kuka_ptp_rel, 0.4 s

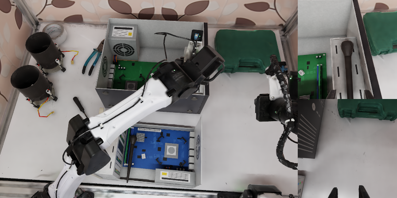R joints -2 60 66 -61 -2 -3, 267 -307 229, 57 3 -82, 4 -100 -1, 24. L joints -55 129 131 -51 -26 -34, 400 -124 216, 70 -22 -68, -21 -97 9, 31. Camera -3 1 857, 41 2 -91, 0 -100 -2

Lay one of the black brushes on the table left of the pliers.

R: GRIP(24.4)
L: PTP_REL {A1 1.09, A2 3.25, A3 -0.48, A4 5.85, A5 -0.19, A6 1.83}
L: GRIP(32.1)
